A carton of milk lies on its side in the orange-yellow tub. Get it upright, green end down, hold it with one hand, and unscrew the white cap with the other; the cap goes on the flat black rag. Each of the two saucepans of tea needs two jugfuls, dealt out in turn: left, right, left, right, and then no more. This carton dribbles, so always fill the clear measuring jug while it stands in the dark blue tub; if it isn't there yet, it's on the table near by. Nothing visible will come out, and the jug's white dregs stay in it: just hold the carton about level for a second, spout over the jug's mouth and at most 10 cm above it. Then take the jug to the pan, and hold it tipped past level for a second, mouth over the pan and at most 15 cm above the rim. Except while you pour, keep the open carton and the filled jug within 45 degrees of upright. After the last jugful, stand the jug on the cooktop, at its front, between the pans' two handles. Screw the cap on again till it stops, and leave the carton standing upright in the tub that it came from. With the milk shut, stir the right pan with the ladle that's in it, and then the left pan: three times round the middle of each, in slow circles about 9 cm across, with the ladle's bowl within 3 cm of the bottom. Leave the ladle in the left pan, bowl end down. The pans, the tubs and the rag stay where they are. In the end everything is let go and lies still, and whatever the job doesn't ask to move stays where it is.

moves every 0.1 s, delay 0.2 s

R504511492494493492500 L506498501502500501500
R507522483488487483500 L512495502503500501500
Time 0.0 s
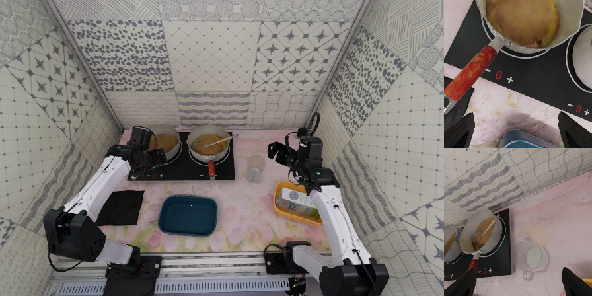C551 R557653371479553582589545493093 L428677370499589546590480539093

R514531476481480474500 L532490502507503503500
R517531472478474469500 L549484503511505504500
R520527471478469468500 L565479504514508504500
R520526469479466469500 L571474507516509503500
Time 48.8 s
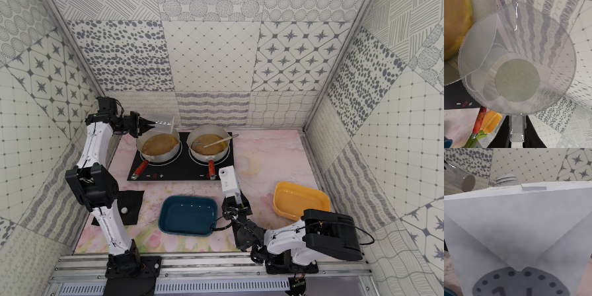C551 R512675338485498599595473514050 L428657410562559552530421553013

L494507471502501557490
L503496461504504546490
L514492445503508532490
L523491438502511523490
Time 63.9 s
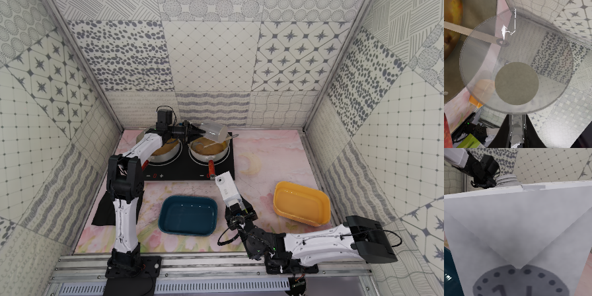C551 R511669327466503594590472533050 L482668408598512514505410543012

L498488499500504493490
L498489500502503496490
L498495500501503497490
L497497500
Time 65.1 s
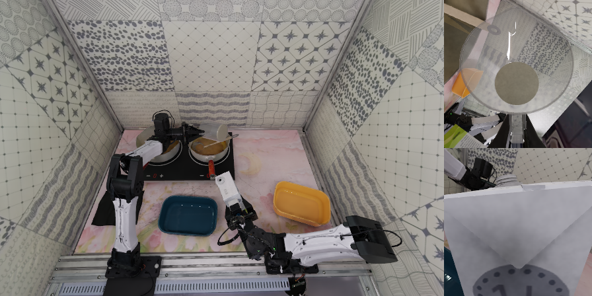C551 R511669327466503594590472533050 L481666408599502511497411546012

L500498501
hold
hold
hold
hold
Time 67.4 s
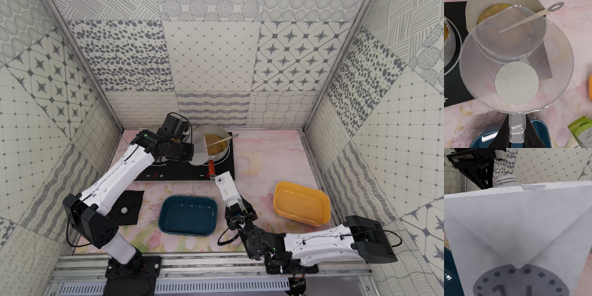C551 R511669327466503594590472533050 L469662363529585544594482473012

L492520435517517503490
L494524437517518501490
L497526442517518499490
L499528445517518498490
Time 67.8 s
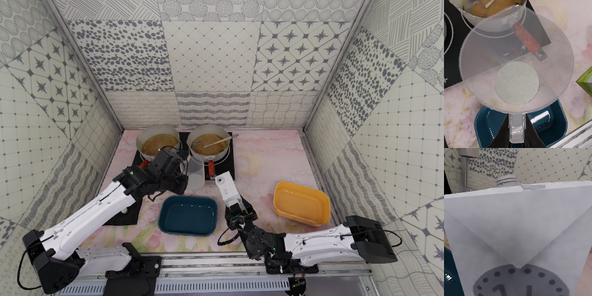C551 R511669327466503594590472533050 L466669337535581547587490452012

L501533458515514496490
L503537468513511496490
L503545486510505496490
L503551496508501496490
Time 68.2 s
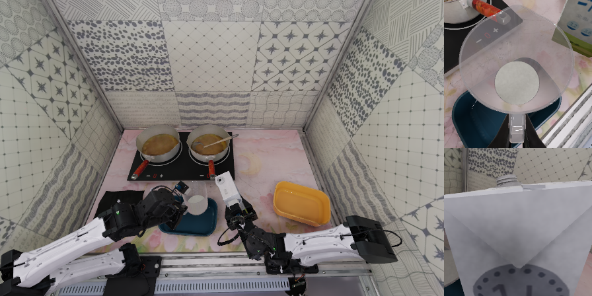C551 R511669327466503594590472533050 L467681318549574546573495432012

L500551503505498497490
L499546504504498498490
L498530505504497498490
L498521504503498499490
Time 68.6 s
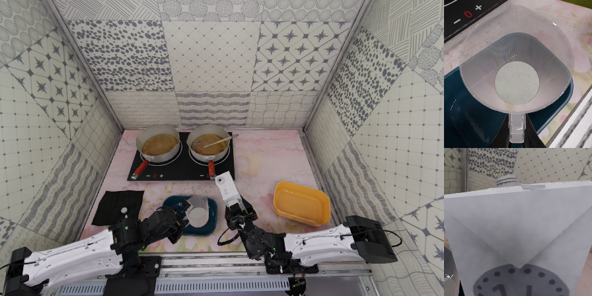C551 R511669327466503594590472533050 L467700315549575545571497429012

L498510504504498499490
L497505504503498500490
L496504503503498500490
L495505503503498501490
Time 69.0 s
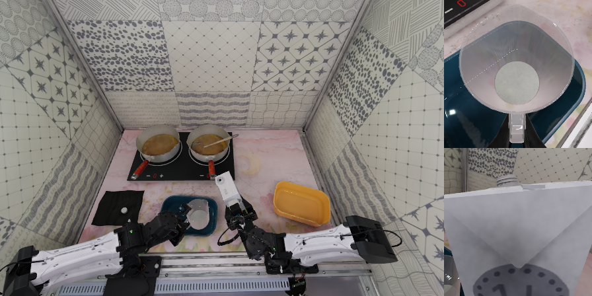C551 R511669327466503594590472533050 L467704315550573546571496429012

L495505503503498501490
L494506502502498501490
L495505502502498502490
L496503501
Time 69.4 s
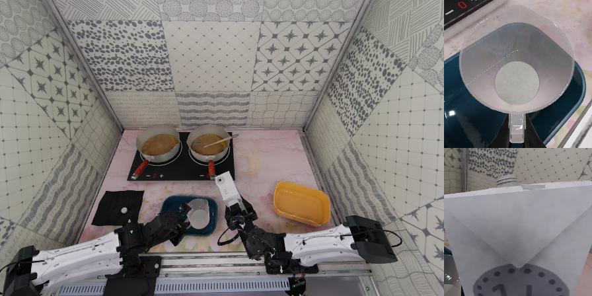C551 R511669327466503594590472533050 L467705315550573547571497430012

L497502501
L497502500
L498502499
L498502499
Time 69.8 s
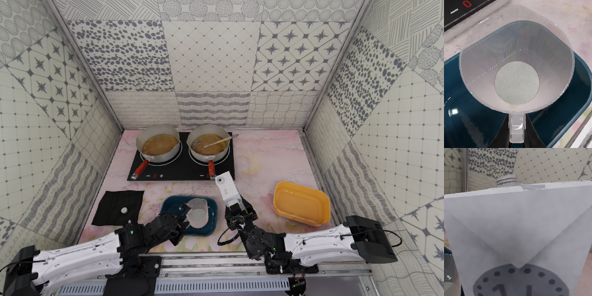C551 R511669327466503594590472533050 L466705316548572549572498431012

L498502499
L498502499
L499502499
L499502499
L499502499
L499502499
L499502499
L499502499
L499502499
R497504499501499496490 L499502499499500500523
R494508499502497491490 L499501499499500500523
R488521499503494480490 L499501499499500500519
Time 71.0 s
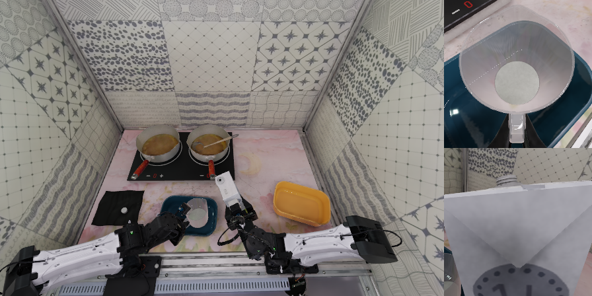C551 R511669327466503594590472533050 L466705316548572549572499431015

R483532498504491471490
R480540498505490462490 L490499494498499503500
R481543499506490457490 L478499489497497506500
R489533500507494455490 L470483482498496506500
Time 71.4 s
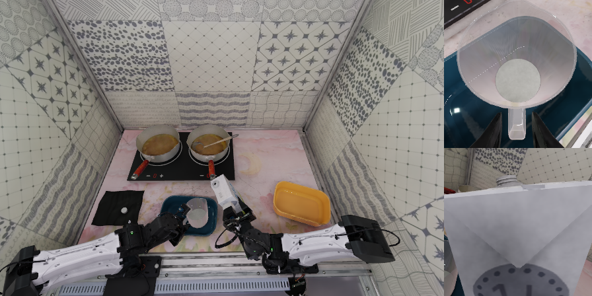C551 R507676327462508592579452537049 L465706315547574549572500431034

R497522502508496453490 L467467479500495504500
R502504502510499455490 L479454480501498499500
R502489503512501457490 L488452484502500495500
R501478503513502460490 L491472492
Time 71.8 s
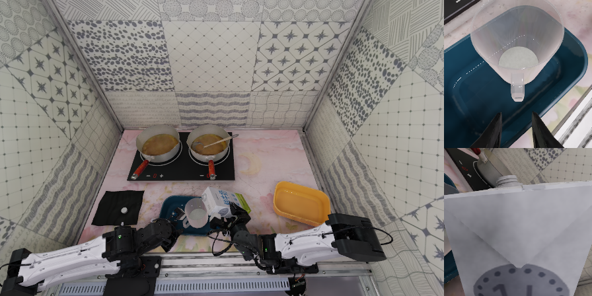C551 R506686326461520590546420538049 L459697308548574548571499430034

R502473504514504461490 L492486498501497499500
R501473502515505462490 L493494503501496500500
R499473501515506463490 L496493503501497499500
R499478501512506471490 L499492503501497498500
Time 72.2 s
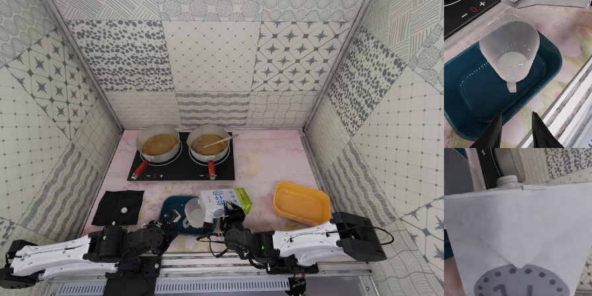C551 R503681326464524590514406530050 L457692305549573547571499429034

R499482502510506479490 L500491503501498498500
R505487503508507486490 L501491503
R508490504507508490490 L501493502
R509490505507508493490 L501496500
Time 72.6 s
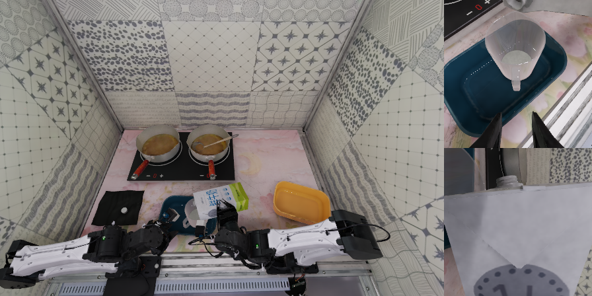C551 R499677325466525591495403524050 L457691306548573549572499430034

R509489505507508495490
R509488505506508496490
R509488505506509497490
R509489505506508498490
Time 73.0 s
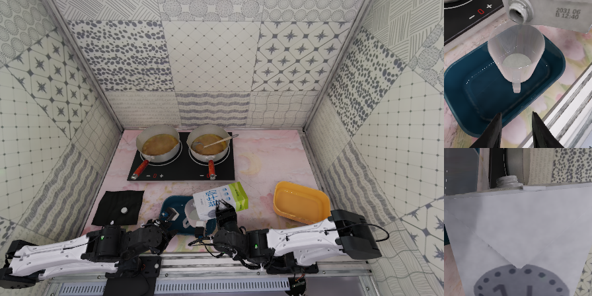C551 R500678325467525591491403523050 L457690306548572549572499431034

R508491504505507499490
R509494503504506499490
R506496502503505499490
R504498501502503500490
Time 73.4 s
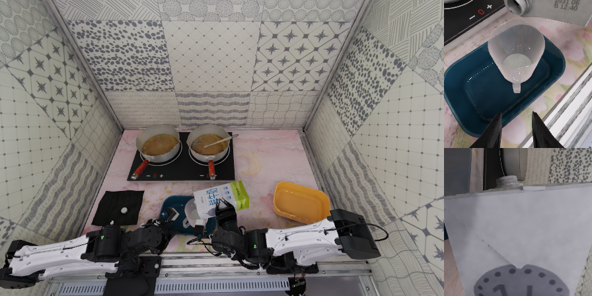C551 R501675326471522593491403520050 L457690306548572549572499431034

R502500501
hold
hold
hold
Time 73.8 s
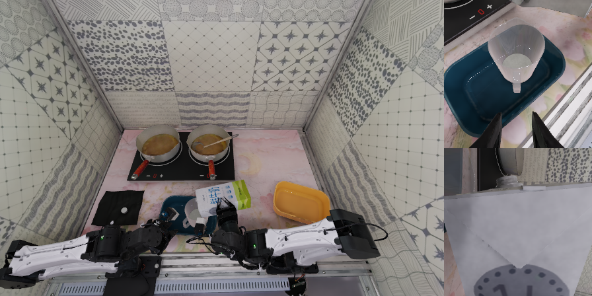C551 R502674327474520594491402518050 L457690306548572549572499431034

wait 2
R499502500496499513490
R499502500493498525490
R502507501489498542490
R505510501485497555490
R504511501484497560490
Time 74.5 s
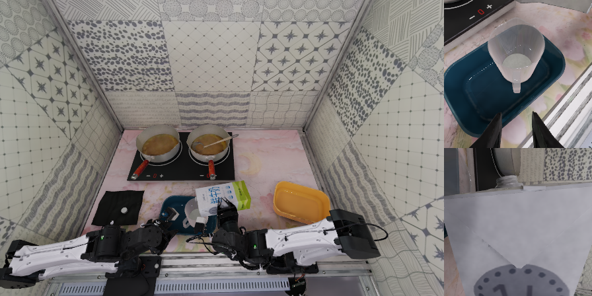C551 R502675327472519594505402521049 L457690306548572549572499431034

R500510500484497563490
R498503498486497560490 L511501504501502497500
R499498498487498556490 L521502508501504494500
R503484498490500551490 L530513516502504494500
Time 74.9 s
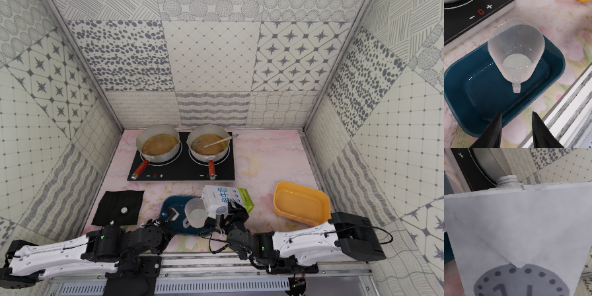C551 R507682328467515593550420531049 L457690306549572549572499431034

R509474498492502547490 L534526522502505495500
R510466498494502542490 L530534520501505498500
R511463499495503538490 L527530518501504498500
R504472497497500528490 L520521512501504498500
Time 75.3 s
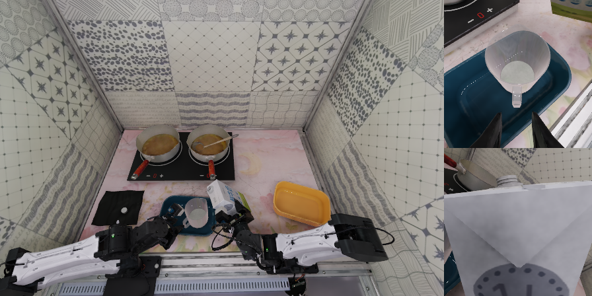C551 R510677328468508594580448531050 L462697313547572551574499433034

R497481496498496520490 L513517508500503499500
R490487496499493513490 L507511504500503498500
R487490495499491511490 L505507501500503499500
R486491495499491509490 L503505499500503498500
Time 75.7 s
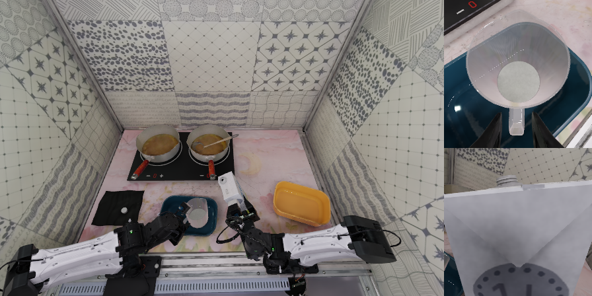C551 R514671329475504597590464525050 L466703316546574550574500433034

R486492495499490508490 L502505499
R485492495499490508490 L502505499
R485492495499490507490 L501506499
R485494495499490506490 L501505498
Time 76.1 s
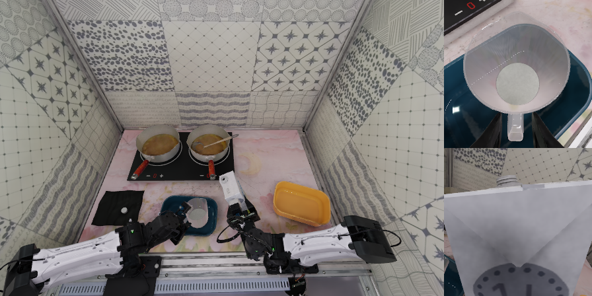C551 R515670329475503597591467525050 L467703316547573550573499432034

R486495496500491505490 L501503499
R487495497500492503490
R490496497500494502490
R493498498500496501490
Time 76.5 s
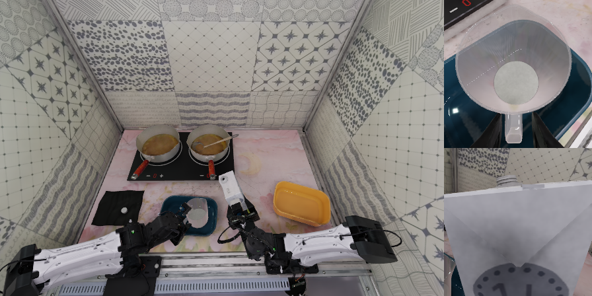C551 R512669328470503595591471530050 L467705316548573548572498431034

R497499499
hold
hold
hold
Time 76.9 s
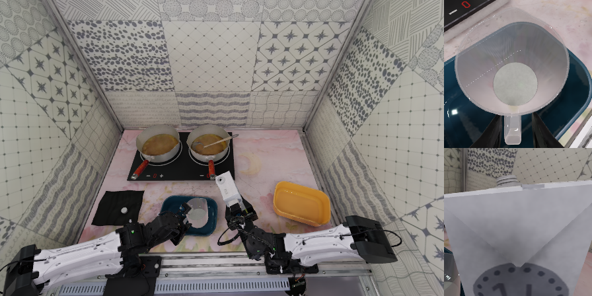C551 R511669327466503594590472533050 L467705316549573548572498431034

hold
L499501500500500501466
L499501500500500501466
L499501500500500501485
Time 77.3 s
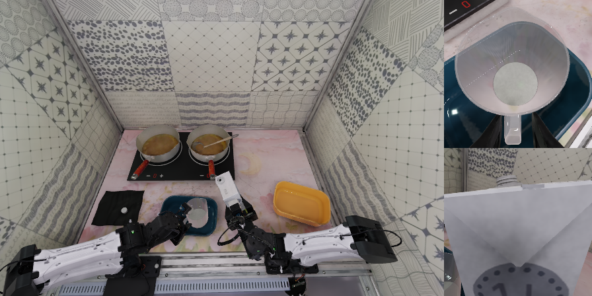C551 R511669327466503594590472533050 L467705316549573548572498431015

L499501500500500501488
L499501500500500501488
L499500500500500501488
L495497498499500503490
L491493496498500506490
L490473496498500506490
L491454496498500506490
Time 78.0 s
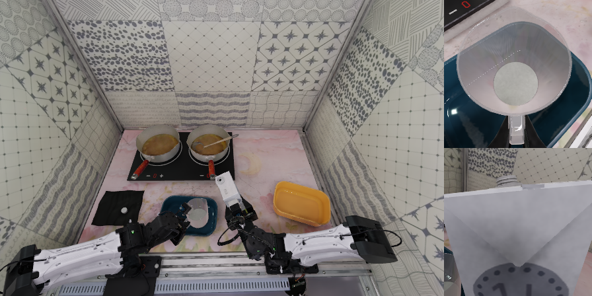C551 R511669327466503594590472533050 L466704316548573548572498431012

L496436502499497501490
L498429508499494497490
L492439520497486495490
L487449530495480494490
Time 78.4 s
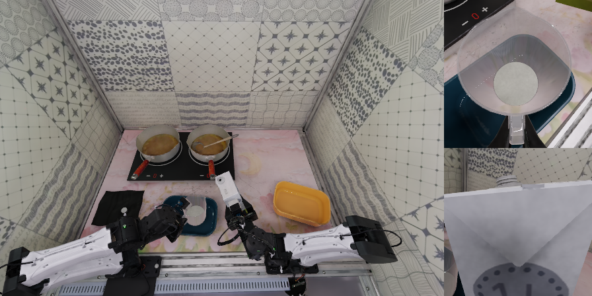C551 R511669327466503594590472533050 L466687316547574548572499431012

L482462541492473492490
L481465548491469490490
L481466554491466489490
L481465557492465488490
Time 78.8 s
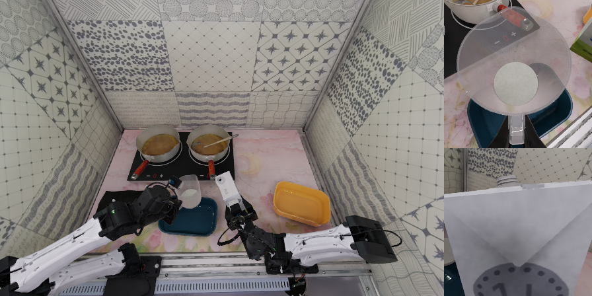C551 R511669327466503594590472533050 L460673330536575556588492454012

L482465558492464488490
L480465559493463488490
L481465562493464488490
L480467564493464488490
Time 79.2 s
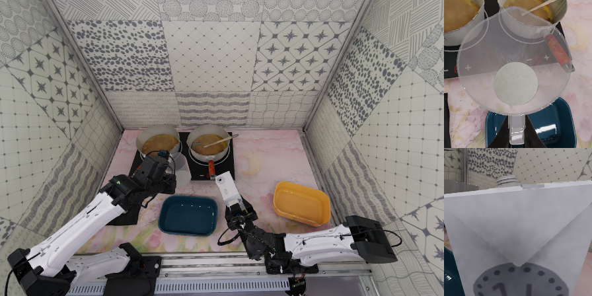C551 R511669327466503594590472533050 L453665350519578559598483491012

L479473565493465487490
L479480565494467486490
L477494564494469484490
L478504563494472483490
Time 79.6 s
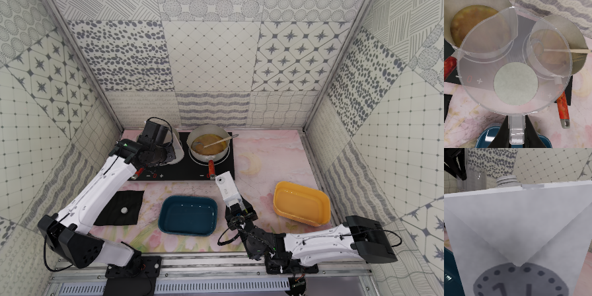C551 R511669327466503594590472533050 L446656374506581559592473528012

L479515561493475480490
L481521561493478477490
L490516551493484469490
L499508543494489462490
